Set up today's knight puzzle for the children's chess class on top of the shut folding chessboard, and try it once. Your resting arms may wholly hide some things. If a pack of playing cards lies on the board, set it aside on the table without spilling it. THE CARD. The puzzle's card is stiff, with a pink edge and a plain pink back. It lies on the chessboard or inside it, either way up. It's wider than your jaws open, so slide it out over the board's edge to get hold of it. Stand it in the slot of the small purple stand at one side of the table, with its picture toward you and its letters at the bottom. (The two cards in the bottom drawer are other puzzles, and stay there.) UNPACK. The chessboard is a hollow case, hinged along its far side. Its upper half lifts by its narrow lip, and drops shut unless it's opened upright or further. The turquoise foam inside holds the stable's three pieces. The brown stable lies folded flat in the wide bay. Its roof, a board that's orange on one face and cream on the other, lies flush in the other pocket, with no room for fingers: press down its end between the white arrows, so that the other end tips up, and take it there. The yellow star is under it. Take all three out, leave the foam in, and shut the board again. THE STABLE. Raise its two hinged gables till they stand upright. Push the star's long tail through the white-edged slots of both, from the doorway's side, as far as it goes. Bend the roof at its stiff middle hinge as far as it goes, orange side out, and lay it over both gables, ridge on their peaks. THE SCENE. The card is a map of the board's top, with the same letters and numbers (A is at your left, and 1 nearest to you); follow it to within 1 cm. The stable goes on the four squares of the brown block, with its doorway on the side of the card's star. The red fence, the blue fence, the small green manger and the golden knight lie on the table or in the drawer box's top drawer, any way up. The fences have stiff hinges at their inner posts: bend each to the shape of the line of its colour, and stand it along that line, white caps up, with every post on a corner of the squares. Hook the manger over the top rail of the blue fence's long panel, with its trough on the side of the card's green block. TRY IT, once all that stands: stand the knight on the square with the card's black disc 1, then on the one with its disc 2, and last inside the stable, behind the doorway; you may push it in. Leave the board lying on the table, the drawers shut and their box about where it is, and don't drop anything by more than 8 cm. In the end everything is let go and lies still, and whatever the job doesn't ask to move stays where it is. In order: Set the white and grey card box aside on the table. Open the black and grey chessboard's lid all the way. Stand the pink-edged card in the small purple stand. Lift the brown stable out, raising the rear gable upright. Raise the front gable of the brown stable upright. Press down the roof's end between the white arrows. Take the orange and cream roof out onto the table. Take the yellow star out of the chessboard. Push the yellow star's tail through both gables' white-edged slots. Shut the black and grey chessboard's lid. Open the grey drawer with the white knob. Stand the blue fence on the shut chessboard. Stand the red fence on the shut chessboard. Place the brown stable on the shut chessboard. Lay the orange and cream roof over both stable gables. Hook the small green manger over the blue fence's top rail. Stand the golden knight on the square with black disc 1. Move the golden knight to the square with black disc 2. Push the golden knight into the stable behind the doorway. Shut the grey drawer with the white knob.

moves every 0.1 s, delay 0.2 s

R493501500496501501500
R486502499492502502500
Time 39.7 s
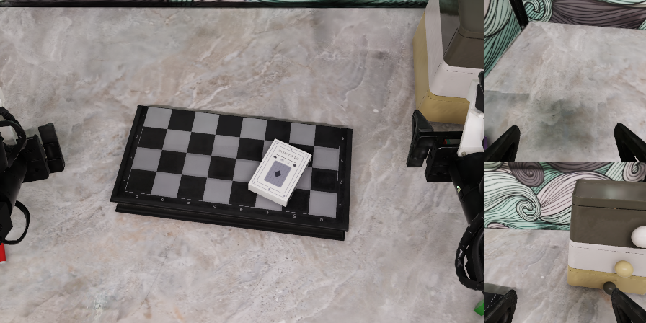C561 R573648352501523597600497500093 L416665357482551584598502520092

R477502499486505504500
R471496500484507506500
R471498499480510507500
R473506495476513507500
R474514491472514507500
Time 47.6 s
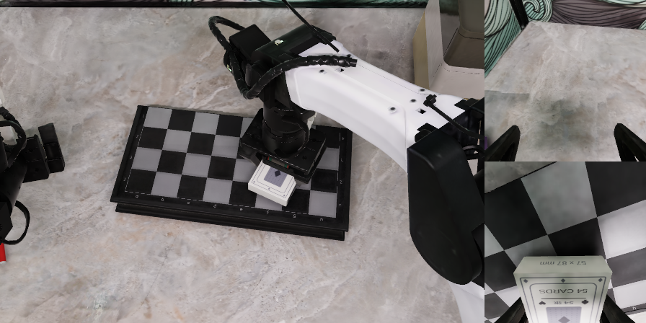C561 R515673342500600500588500453062 L416665357482551584598502520092

hold
R500494500
R500487500
R503474500505500502490
R507463498510500502490
R520459496517499503490
R530460497521498504490
R543470497522496503490
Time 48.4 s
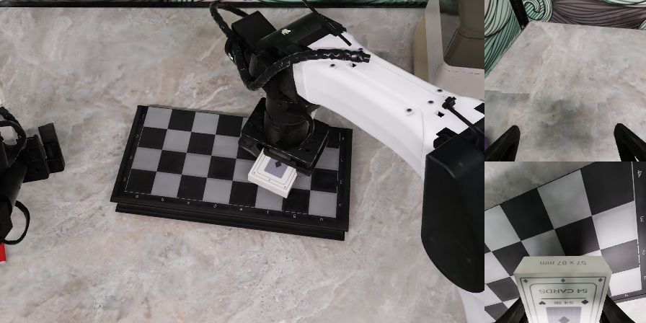C561 R517663342498600509588506453062 L416665357482551584598502520092

R549478501522495503490
R560487504521494501490
R566491504519492500490
R570497503516490499490
R570500502513488498490
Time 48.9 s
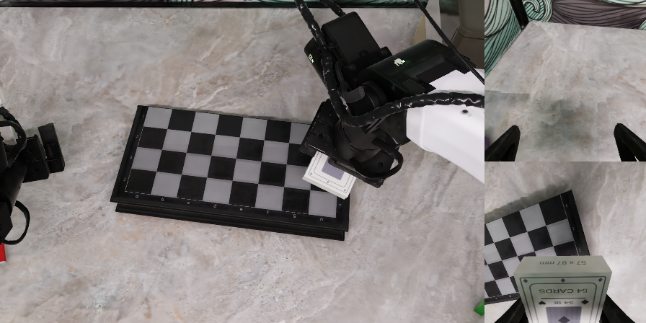C561 R539652336494595531589519459062 L416665357482551584598502520092

R568507499509486498490
R565513497505484498490
R564520495500483497490
R562525494497482497490
R560531493493482497490
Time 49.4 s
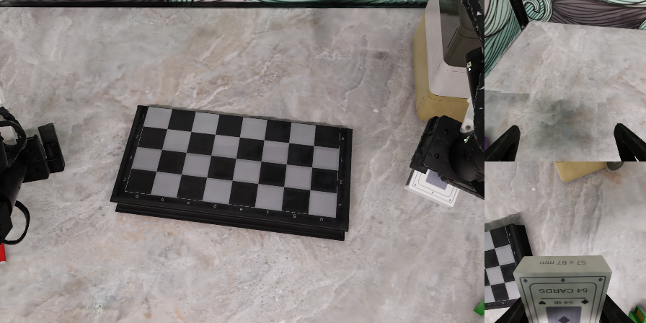C561 R573653332497592538591518464062 L416665357482551584598502520092

R558539491489482497490
R552551490481482498490
R547555490476483498490
R531547495478486498490
R519539497481488498490
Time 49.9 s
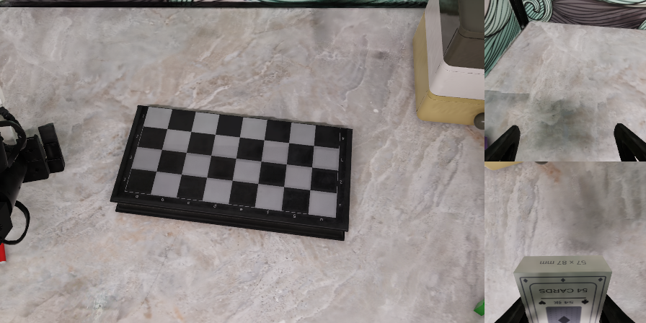C561 R600667327498598519596508471062 L416665357482551584598502520092

R507527496486492498490
R503520496489495499490
R499514496493497500490
R497511496495497501490
R496510497496498502490
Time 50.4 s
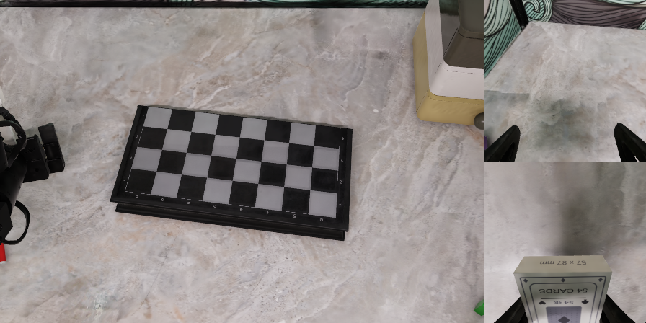C561 R605676327500600503598500479062 L416665357482551584598502520092

R495509497496498503490
R495514498497498503490
R495520498497498503490
R495523498497499502490
R495523497498499502490
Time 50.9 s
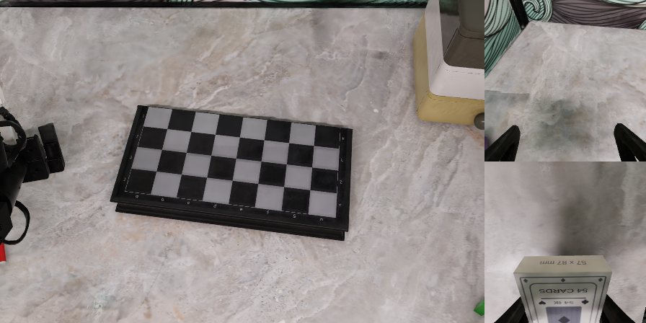C561 R606677326500600501598500480062 L416665357482551584598502520092

R495521496
R495518495498499502490
R495515496498499502490
R495513496498500502490
R494512495498500502490
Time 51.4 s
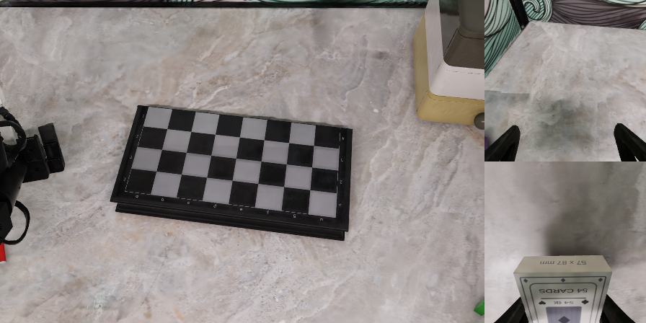C561 R606680327500600502598500480062 L416665357482551584598502520092

R494512494497500503490
R494512493497499503521
R495510494497499502521
R496506496499500502516
R498503499
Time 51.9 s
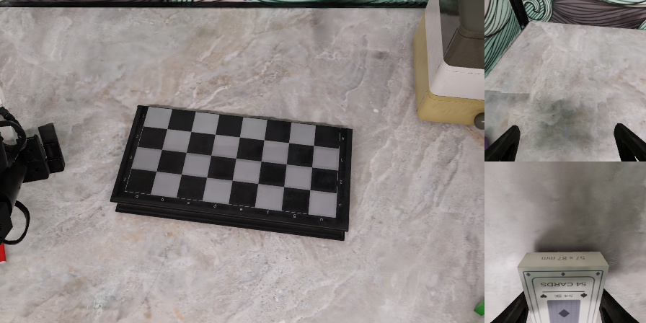C561 R605683326500600499598500481081 L416665357482551584598502520092

hold
hold
hold
hold
hold
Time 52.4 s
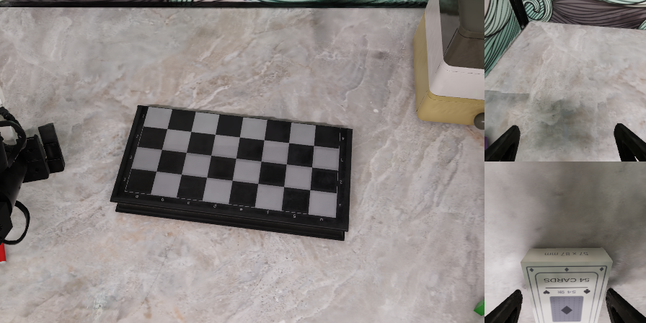C561 R604683326499600500598501481082 L416665357482551584598502520092

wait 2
R500493499
R500486499
R500472500
R501458501
R496458490505495495500
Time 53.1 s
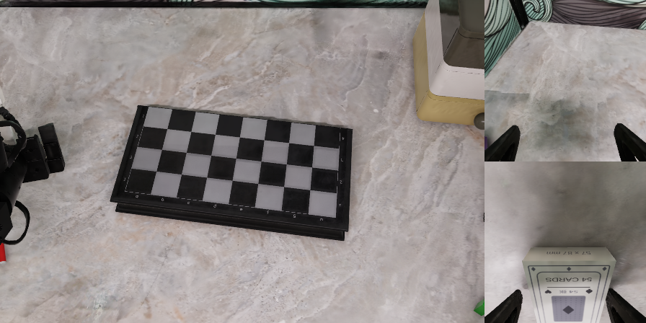C561 R604683325498600498598502481082 L416665357482551584598502520092

R489465475508490491500
R475479464511484487491
R466489467513478483491
R460493480517474479487
R459492490522473476492
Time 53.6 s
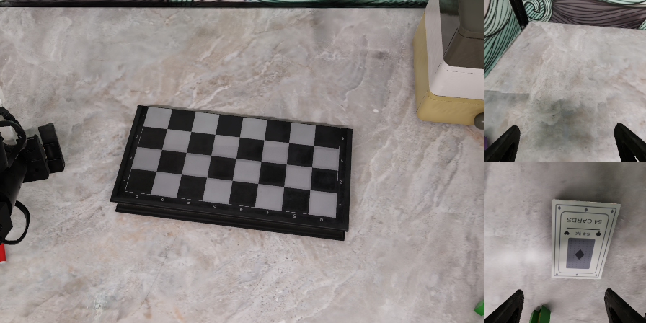C561 R595674313504600504600496495074 L416665357482551584598502520092

R461491497524475476489
R463491501524478477493
R466490505524482479491
R466490506524484480494
R465489507525485481490
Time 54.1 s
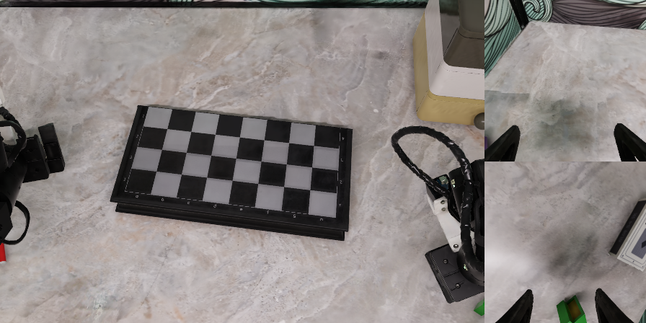C561 R574676306521593531588468536058 L416665357482551584598502520092

R462487508526485481493
R457487510528483481489
R452487511530482481492
R446486514532479482487
R439482518533476483491
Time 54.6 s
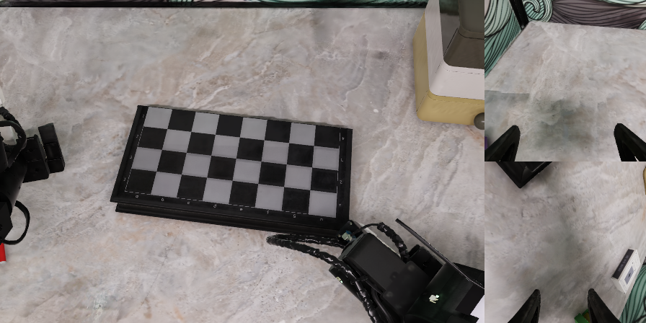C561 R555677304528577557557438555042 L416665357482551584598502520092

R432478525533475487488
R426475528532474489493
R434475530528478492492
R441475530525481493495
R452475530520486496495
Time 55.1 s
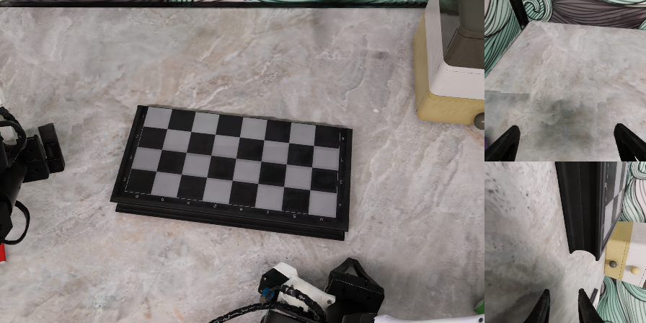C561 R534679308518552583516415550025 L416665357482551584598502520092

R460475529517490498500
R470477525514494501500
R478478522512497502500
R485480516509499503500
R489482511508501504500
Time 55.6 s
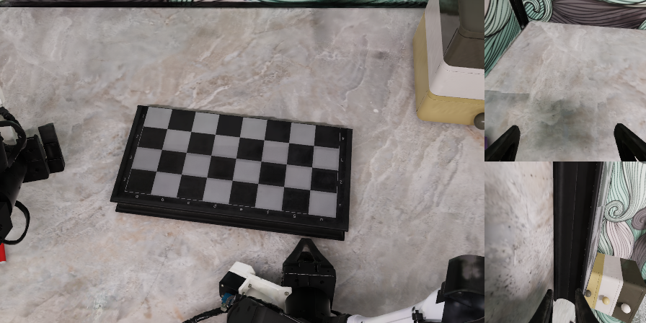C561 R522678316507541591500409541021 L416665357482551584598502520092

R492484508507502505500
R494485507506503505500
R495486506506503505500
R496486506506503505500
R496488505505503504500
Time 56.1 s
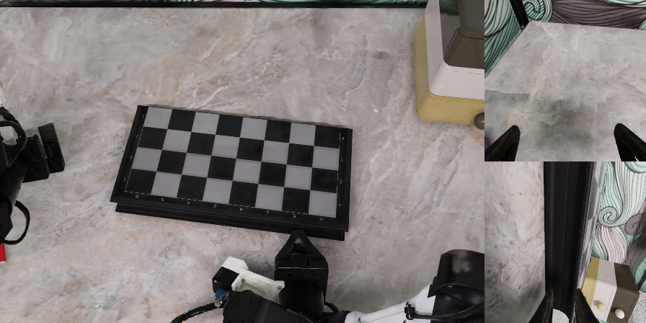C561 R520676317506539592499408539021 L416665357482551584598502520092

R497491504503502503500
R499494502502502502500
R500497501
hold
hold
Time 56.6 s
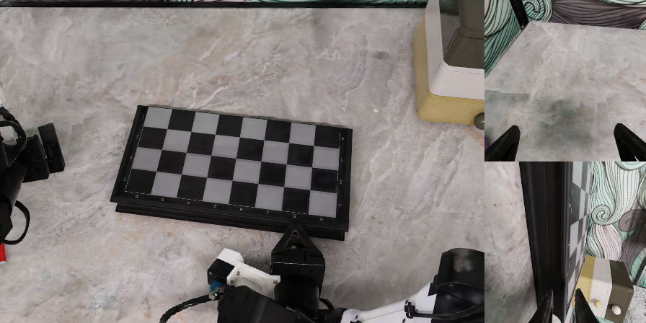C561 R519673319507535594503406535021 L416665357482551584598502520092

hold
hold
R501504503 L505498500501502500494
R501508507 L510497499502504500494
R501508510 L520492497505507500484
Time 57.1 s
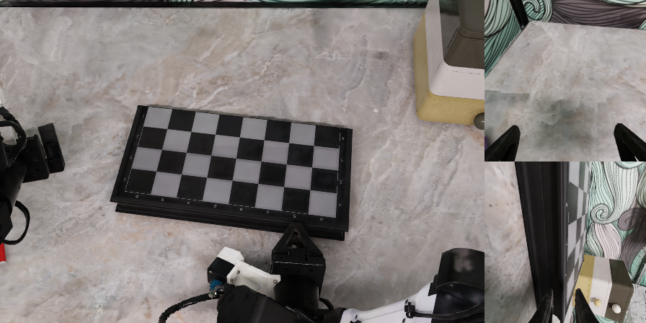C561 R519673319507534594504406534021 L416665357482551584598502520090

R501508510 L529488496508510500487
R498507507498497499500 L542478496513515500471
R497506505498496500500 L550470498518518499477
R497507501498496499500 L550467498519518499473
R498507500498496499500 L546467499519517499484
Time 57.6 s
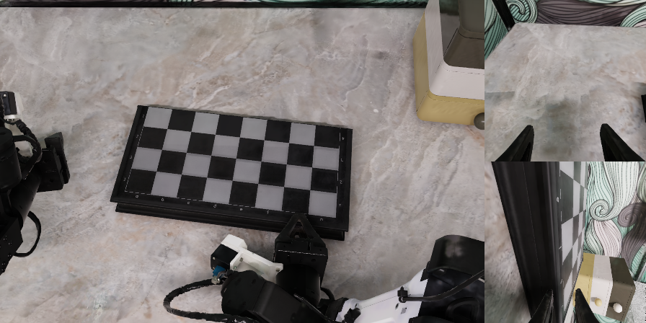C561 R520673323509533594506406533021 L427665354493547588600501508053

R498507499498497499500 L536469500516514499484
R499507498498497499500 L529472501514511499491
R499507498498497499500 L520476501512508499492
R499507498498497499500 L515481500510506499500
R500507498498498499500 L509486500507504500500
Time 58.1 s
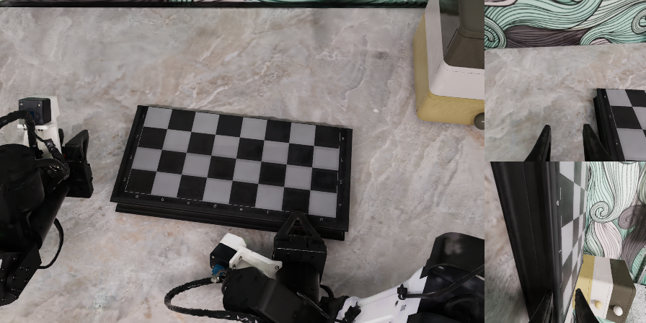C561 R520673323508534594506406533021 L441658353509534594600499491028

R501506498 L506489500505503500500
R501504499 L505491501504502500500
R501502499 L504492500503502500500
R501502499500500499479 L504492500503502500500
R501501500500500499479 L504492500503502500500
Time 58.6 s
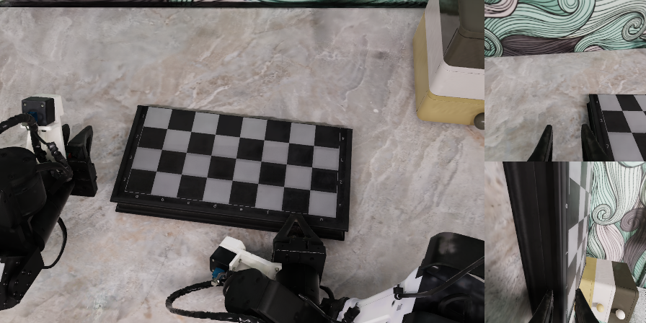C561 R519675323506535593505406535021 L443656352511531595599499489026

R501501500500500499493 L504493500503502500500
R501500500500500499495 L503494500503501500500
R501500500500500499495 L501497500
R501500500500500499495
hold
